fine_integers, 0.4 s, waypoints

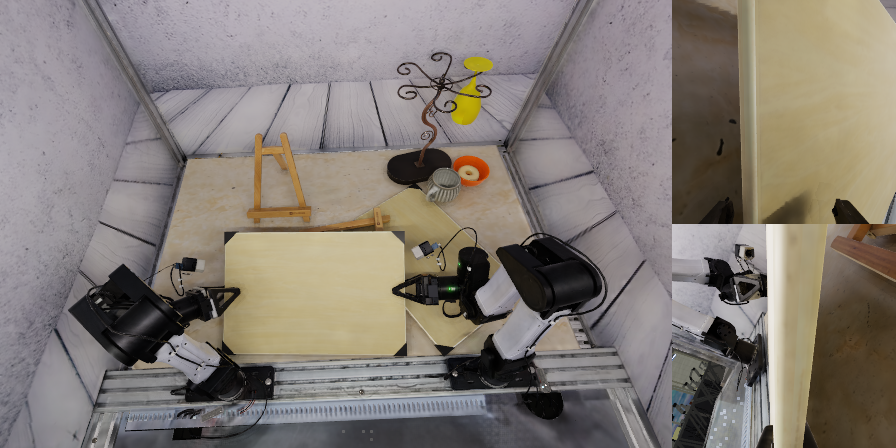R 184 -101 90, 5 99 -12, 48 -13 -87, 10. L 202 315 83, 53 -76 -38, -39 -62 68, 53. Camera -149 44 891, 56 0 -83, -4 -100 -2
18432,-10106,8973,-16598,-3871,-4224,1017,20160,31456,8330,20663,-1310,8674,5283

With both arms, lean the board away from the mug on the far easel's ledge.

18436,-10094,8996,-16586,-3915,-4263,0,20873,31621,8347,20525,-1371,9241,4240
